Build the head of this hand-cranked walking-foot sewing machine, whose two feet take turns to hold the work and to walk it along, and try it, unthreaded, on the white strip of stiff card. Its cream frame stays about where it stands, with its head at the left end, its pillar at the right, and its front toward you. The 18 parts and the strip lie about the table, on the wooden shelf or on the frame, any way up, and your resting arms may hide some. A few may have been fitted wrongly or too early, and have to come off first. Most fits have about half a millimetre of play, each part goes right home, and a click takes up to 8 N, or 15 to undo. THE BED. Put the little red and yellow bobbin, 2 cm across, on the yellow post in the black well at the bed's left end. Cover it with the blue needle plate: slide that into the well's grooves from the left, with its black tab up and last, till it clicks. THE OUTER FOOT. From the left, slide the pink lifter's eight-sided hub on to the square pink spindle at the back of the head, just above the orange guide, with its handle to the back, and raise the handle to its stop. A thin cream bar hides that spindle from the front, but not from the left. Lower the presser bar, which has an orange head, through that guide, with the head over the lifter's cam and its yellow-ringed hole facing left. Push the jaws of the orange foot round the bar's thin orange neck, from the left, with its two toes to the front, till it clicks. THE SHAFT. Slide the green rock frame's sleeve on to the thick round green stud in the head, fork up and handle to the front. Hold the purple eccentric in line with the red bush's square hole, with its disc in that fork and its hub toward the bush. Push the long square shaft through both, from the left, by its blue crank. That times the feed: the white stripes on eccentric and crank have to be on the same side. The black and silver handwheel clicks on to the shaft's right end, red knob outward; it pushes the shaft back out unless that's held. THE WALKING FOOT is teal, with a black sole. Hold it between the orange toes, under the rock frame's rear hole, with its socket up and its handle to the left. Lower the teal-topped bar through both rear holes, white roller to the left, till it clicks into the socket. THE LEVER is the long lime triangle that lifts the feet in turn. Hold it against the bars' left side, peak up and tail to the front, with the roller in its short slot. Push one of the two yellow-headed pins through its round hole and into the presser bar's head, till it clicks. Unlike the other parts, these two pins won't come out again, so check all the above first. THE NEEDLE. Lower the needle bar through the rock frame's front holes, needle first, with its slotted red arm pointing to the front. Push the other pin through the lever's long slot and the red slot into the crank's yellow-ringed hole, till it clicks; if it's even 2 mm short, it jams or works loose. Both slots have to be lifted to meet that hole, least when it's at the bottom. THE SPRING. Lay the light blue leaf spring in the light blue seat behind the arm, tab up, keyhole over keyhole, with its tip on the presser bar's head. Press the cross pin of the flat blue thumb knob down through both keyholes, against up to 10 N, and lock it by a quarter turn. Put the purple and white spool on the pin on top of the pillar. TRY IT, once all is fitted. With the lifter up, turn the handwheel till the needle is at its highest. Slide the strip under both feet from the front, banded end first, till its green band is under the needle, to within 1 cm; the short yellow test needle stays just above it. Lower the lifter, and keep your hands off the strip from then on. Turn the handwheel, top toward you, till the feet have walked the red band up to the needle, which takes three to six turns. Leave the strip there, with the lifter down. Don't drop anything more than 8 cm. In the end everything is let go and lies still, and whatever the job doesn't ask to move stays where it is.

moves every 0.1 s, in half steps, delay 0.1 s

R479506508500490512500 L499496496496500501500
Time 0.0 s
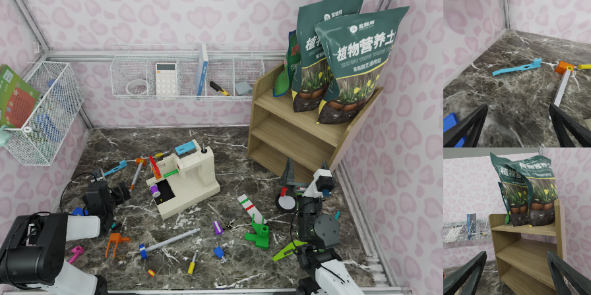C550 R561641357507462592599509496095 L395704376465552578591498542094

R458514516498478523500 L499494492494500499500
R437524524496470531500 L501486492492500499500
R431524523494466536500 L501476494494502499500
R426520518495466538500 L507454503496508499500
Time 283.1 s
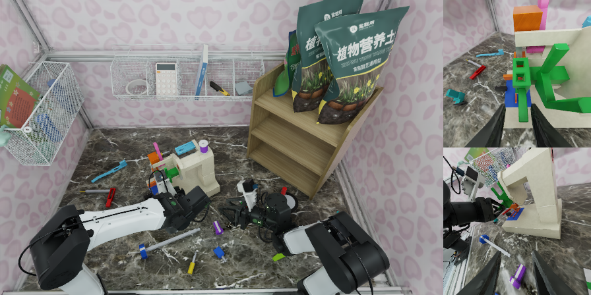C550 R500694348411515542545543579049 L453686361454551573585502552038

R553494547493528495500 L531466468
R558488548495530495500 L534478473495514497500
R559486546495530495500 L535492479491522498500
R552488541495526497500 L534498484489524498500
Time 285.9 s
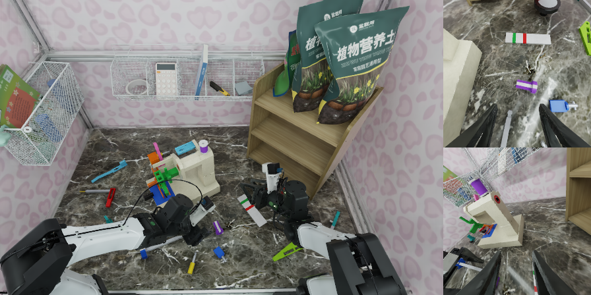C550 R520686365430518570569542559049 L490705337554576537559497419063

L525502502510526490500
L519506503509520492500
L516510501507518495500
L512512500505518495500
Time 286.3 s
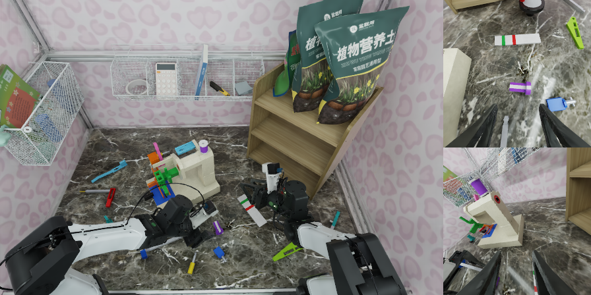C550 R520686365430518570569542559049 L492706335559574532549498413063

L511512502505516495500
L511506504505512495500
L511500506505510495500
L513496506505508493500
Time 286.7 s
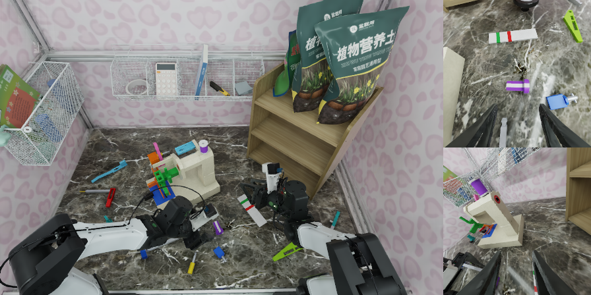C550 R520686365430518570569542559049 L492709334560574530545499411063

L512496508505506493500
L512496508503504493500
L510498508503504493500
L509498506503504495500
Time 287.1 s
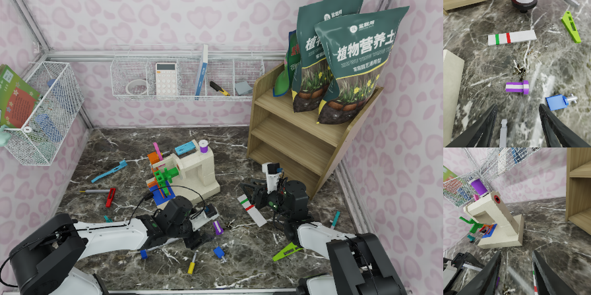C550 R520686365430518570569542559049 L492708334561573530544499410063

L507496505
L504496501
hold
hold
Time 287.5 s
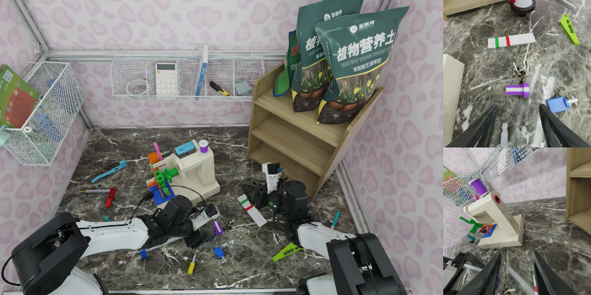C550 R520686365430518570569542559049 L493708334563572529543500410063

hold
hold
L512510508
L523520514500498502500
L523516514
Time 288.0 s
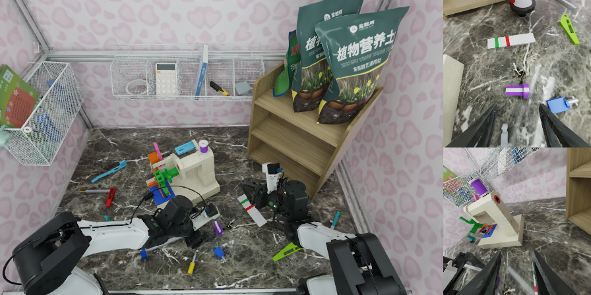C550 R520686365430518570569542559049 L494710335563572529542499409063

L530506517
L532496521507498495500
L534498520507498495500
L529500515506498497500
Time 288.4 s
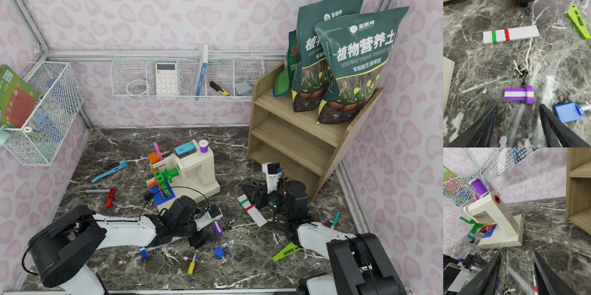C550 R520686365430518570569542559049 L496714336562573528542499409063

L527496513506498497500
L525496514504496497500
L525498512
L524502510502496500500
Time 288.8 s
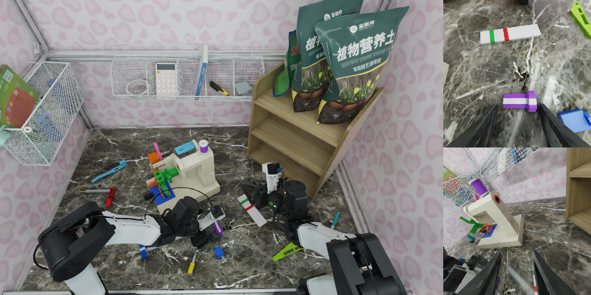C550 R520686365430518570569542559049 L498716337562573528542499409063

L520504507
L515502503
L508502501
L506502501
